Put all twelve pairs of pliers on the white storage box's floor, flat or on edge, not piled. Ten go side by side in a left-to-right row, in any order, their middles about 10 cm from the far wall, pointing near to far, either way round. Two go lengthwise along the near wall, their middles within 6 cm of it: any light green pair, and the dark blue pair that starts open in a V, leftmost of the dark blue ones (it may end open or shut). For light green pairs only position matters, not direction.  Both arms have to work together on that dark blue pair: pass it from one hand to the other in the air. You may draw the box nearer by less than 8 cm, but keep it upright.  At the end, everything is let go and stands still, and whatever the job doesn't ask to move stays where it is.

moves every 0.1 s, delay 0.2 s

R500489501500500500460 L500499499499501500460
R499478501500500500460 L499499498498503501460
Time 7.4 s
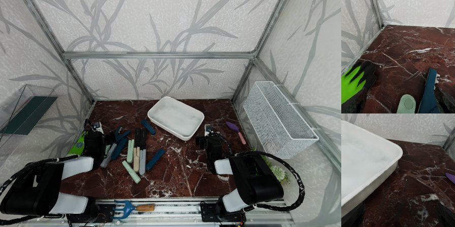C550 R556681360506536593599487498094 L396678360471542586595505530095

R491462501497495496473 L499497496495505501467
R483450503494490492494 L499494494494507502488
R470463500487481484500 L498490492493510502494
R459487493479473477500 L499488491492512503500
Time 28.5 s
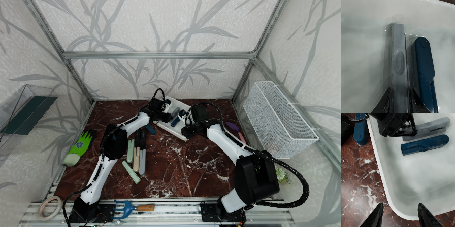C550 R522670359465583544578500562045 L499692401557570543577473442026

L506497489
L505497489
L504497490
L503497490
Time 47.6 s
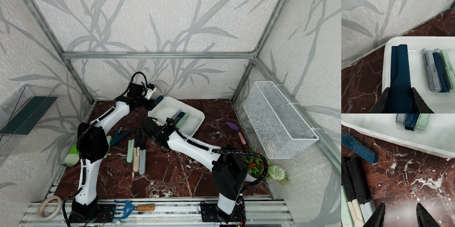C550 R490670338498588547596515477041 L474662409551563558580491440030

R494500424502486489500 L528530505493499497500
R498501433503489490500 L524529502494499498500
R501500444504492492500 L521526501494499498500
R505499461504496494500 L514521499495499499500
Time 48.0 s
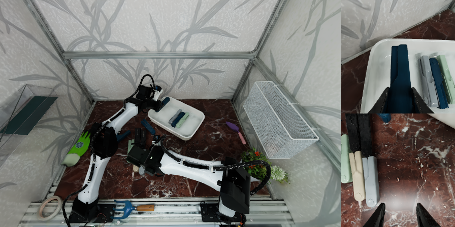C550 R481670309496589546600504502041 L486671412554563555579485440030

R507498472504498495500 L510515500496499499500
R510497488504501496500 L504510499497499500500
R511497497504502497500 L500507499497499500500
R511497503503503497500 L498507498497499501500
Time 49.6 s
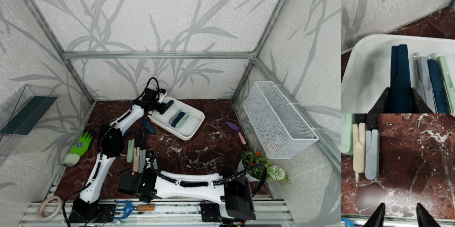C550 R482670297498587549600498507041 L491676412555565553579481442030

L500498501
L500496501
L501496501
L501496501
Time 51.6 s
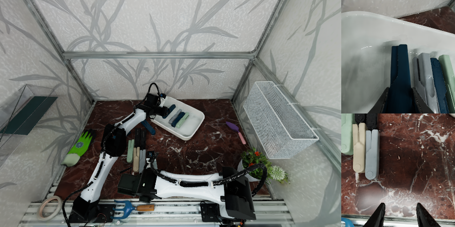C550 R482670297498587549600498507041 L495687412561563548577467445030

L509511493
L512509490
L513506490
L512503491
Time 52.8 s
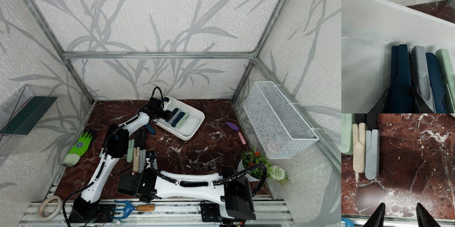C550 R481670297498587549600498507041 L500693408563562546576465445030

L501492498
L501492498
L501492498
L501492498
L501493499
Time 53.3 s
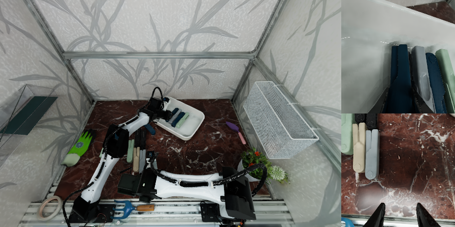C550 R481670297498587549600498507041 L500693408563562547576465445030

L500493499
L500494500
L500495501
L500498501
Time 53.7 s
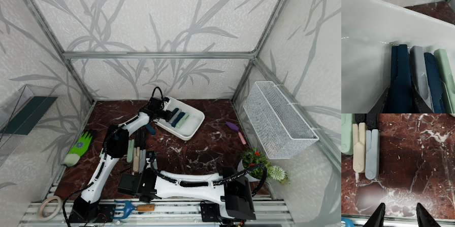C550 R481670297498587549600498507041 L501692407563562547575465445030

hold
hold
hold
hold
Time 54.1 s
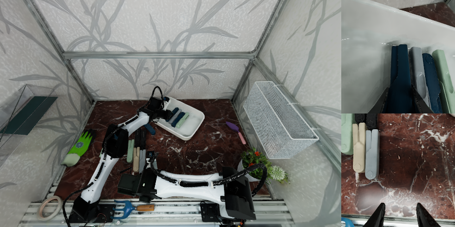C550 R481670297498587549600498507041 L501691407563562547576465445030

R500500500500500500516 L501499501500500500516
R500500500500500500516 L501499501500500500516
R500500500500500500509 L500500501500500500511
L500502500
L500505499
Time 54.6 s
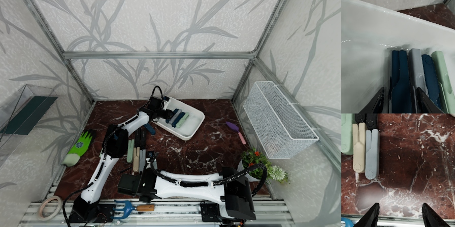C550 R481670297498587549600498507057 L501690408563562547575465444045

L499505499
R498501500 L496495498
R496501501 L492485497
R493502502 L478471494499497502500
R490503502 L466456492499495503500
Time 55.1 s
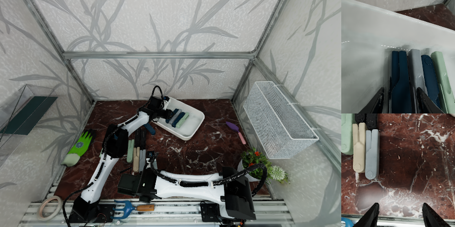C550 R481670297498587549600498507057 L501690407563562547576465445046

R488506503 L450446487499492505500
R488508504 L435445487499489506500
R487508504 L424457481498488509500
R486508504 L421469476496487511500
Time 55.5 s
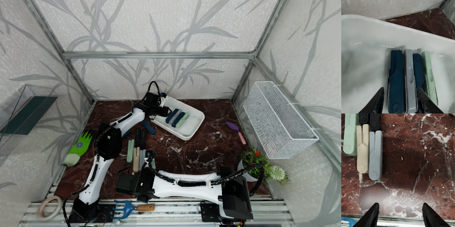C550 R479670298498587549600499507057 L491673403560564549579466449046

R486508505 L423481467494488512500
R486509505 L426487461494488512500
R487509505 L427492455493489512500
R486509505 L428493452494488512500
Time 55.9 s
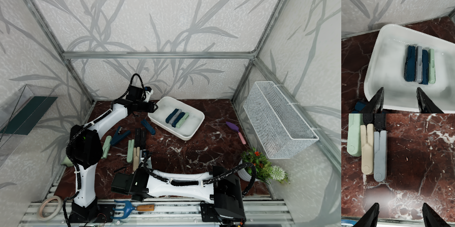C550 R475671298498587549600499507057 L471660396549568554586470459046

R487509506 L430496449494488512500
R486510506 L431501445493488512500
R487510506 L434507441493489512500
R487511506 L435512438492489512500
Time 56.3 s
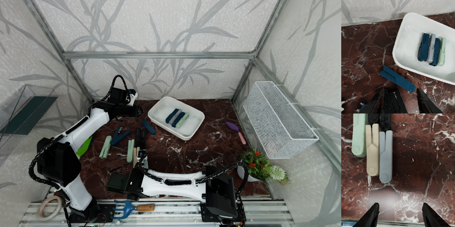C550 R471672299497587549600499507057 L450654380536574557593477471046

R488511507 L439519435491489512500
R488511507 L442522434491489512500
R488512508 L446528431490489512500
R488512508 L448531430490489512500
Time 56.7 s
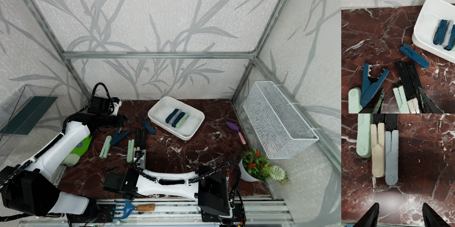C550 R467674299497587549600499507057 L431653361523579557597484483046

R490511508 L455533437490490511500
R491511507 L461533444490491510500
R493509507 L470530456491494508500
R494509506 L476528464491495507500
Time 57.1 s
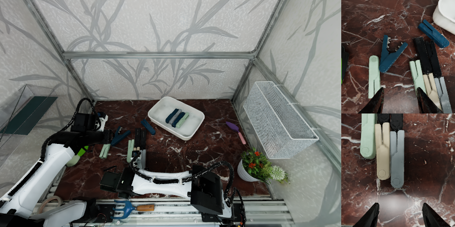C550 R463676301497587549600499507057 L417657341510583555599491494046

R497508506 L484522477493497506500
R499508505 L489518486494498505500
R500507505 L492515492494499504500
R500507505 L493514493495499503500
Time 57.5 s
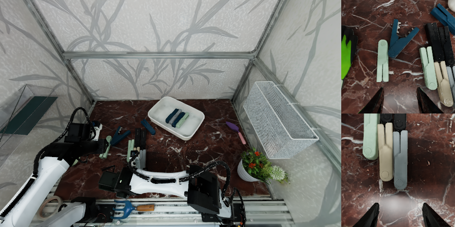C550 R462677301497587549600499507057 L412661332504585553600496499046

R500507505 L493514493495499503500
R500507505 L494514493495499503500
R500506504 L494512495495499502500
R499504502 L496508497497499501500
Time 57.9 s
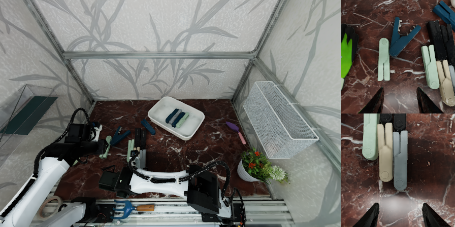C550 R462677301497587549600499507057 L411662331503586552600497499046

L498505498
L500503499
hold
hold
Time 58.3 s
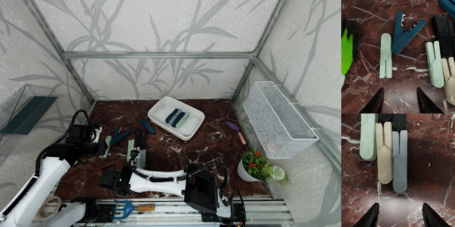C550 R461679302498587549600498507057 L410665330501587549600498500046

hold
R500515503500499500500
R500529506
R502533506500498500500
R504536503
R501533501
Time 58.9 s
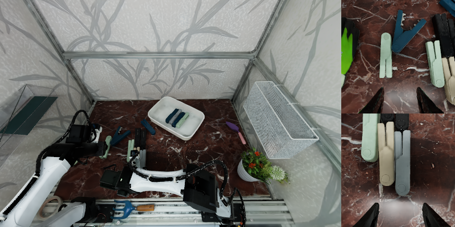C550 R461684304498587549600498508057 L410665330501587549600498500046

R499526500
R500523500
R501515506
R501510512
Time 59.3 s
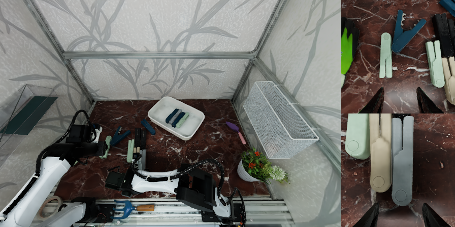C550 R461692304497587549600499509057 L410665330501587549600498500046

R502507515
R503505515
R501504511
R500502507
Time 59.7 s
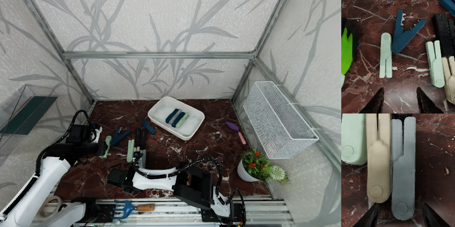C550 R461693308497587549600499509057 L410665330501587549600498500046

R499501507
R498500508
R498500510
R498500510
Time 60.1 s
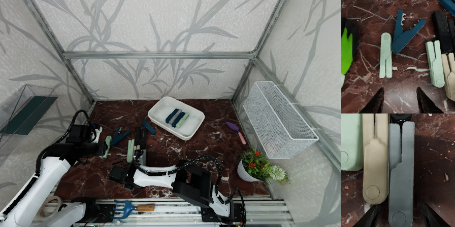C550 R461694310497587549600498509057 L410665330501587549600498500046

R499500507
R499500504
R499500502
hold
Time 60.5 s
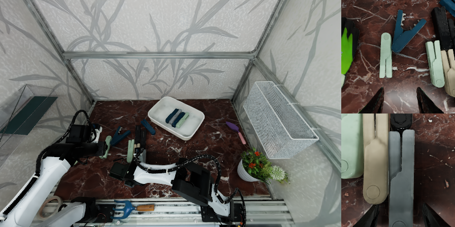C550 R461694313497587549600498509057 L410665330501587549600498500046

hold
hold
R499500501501500500466
R499500501500500500466
R500500500500500500482
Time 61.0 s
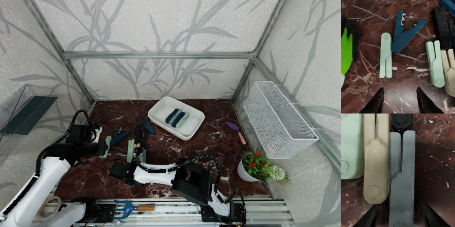C550 R461694313497587549600498510049 L410665330501587549600498500046

R501501500500500499493
R501500500500500499493
R501500500500500499493
L503502501
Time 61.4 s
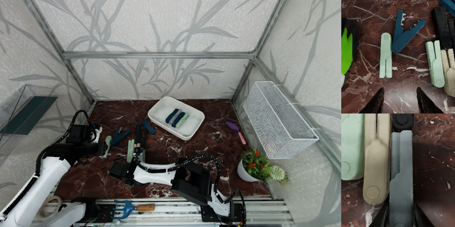C550 R460694313496587549600499510031 L410665330501587549600498500046

L506503501499500501500
L512506502499498501500
L516509503499497501500
R501490500 L519510503500495502500
R500479500 L519512503501494503500
R500459501501501501490 L520514501501493503500
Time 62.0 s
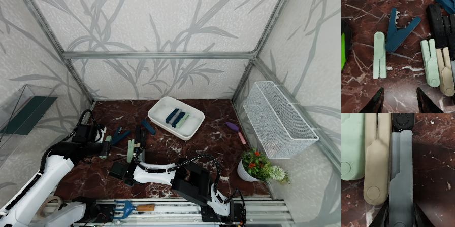C550 R460694313497587549600498510031 L416667330502588547600498499046

R501444502 L519515500502492503500
R503452501 L509510500502492503500
R505464500 L500506501502493502500
R507478499 L493503501502494502500
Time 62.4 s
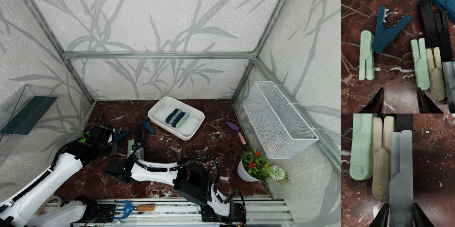C550 R459684314497587549600498509031 L425671330501588547600500499046

R507486500 L493503500501495503500
R504486500 L493504499500496503500
R502486501501502503490 L494503499500497503500
R501486501501502503490 L494504499
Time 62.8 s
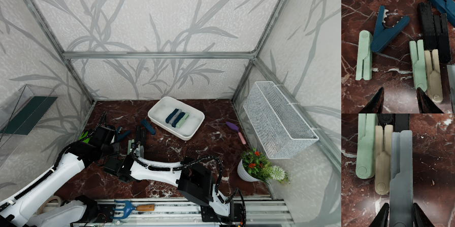C550 R460682313499588548599496510031 L425670330499587548600500503046

R500489501501501503490 L497503499
R499493501 L498502499
R499497501
hold
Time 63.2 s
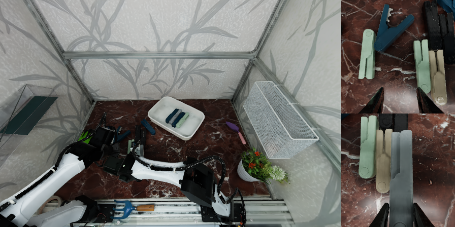C550 R461679313498587549600498509031 L423671330496587548600502505046

hold
hold
hold
hold
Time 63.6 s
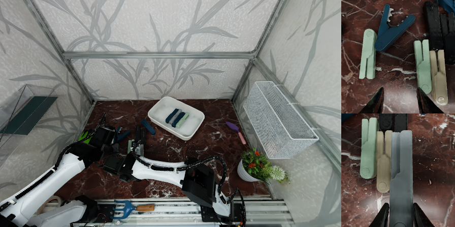C550 R461678313497587549600498509031 L423671330496588548600502505046

hold
R499491501 L496499498
R499480501 L491499497
R504461506500502500490 L483498493
R510449509500503500490 L478496489
R531455527499509500490 L477496481502501499500
R549467541498514499490 L479499474503501499500
R561482553498518499490 L500503475503501500500
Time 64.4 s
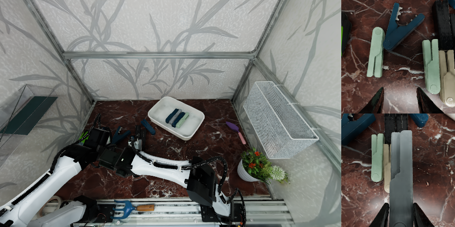C550 R460664318494586550600504505031 L416671328493586550600503509046

R561492556497518500490 L519506480504501500500
R557501552497516502490 L533506491503500500500
R555507548497515502490 L534506497504496499500
R553510546498513504490 L531502504506493498500
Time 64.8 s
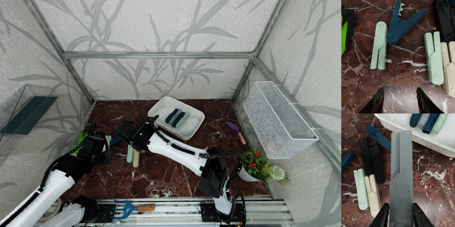C550 R478657336504586551598505483031 L418672322495585553600503505046

R552510547499513505490 L532501507507492498500
R552514545500512505490 L533500508508493498500
R552516546501511506490 L534499509508493497500
R551524543501510506490 L536496509509494496500
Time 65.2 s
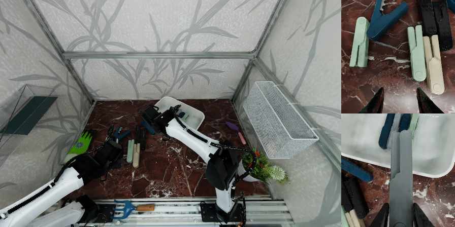C550 R503660355515586548591508459031 L431677320494584554600504504046

R550529542502509506490 L537494509510494495500
R541532536502507505490 L535493508509495495500
R532533531503504505490 L530494507508495496500
R518531524502501504490 L523493507507495496500
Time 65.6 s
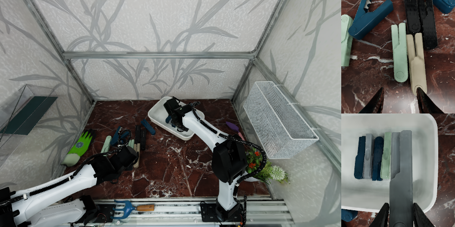C550 R522666367520586546583510445031 L441680320494582557600504505046

R510531519501499504490 L519493506507496497500
R499525512500497503490 L512491506506497497500
R494522507499496502490 L507490506504497498500
R492520503497495501490 L504489506503498498500
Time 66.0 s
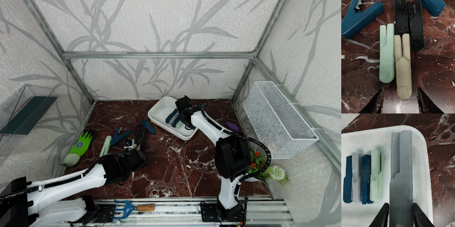C550 R532671374521585549578516440031 L448681320494580560600502507046

R492519501497495501490 L503490505503498499500
R492520500496496500490 L502492504
R493520500496496500490 L502492504
R494517499496497500490 L502493503
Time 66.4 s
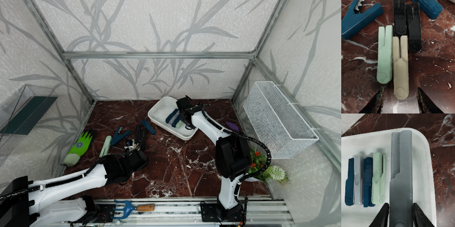C550 R532672375520584550578517440031 L448680321494579561600500509046

R496511499497497500490 L501496501
R497503499
L498501498
L499501499
